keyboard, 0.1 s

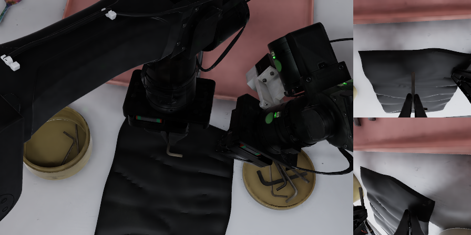R 84 683 289, -58 81 10, 79 59 -15, 0. L 9 653 291, 2 99 -17, 98 -5 -17, 3. Camera 701, 2 90 44, 100 -3 0

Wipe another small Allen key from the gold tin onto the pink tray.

L> x3
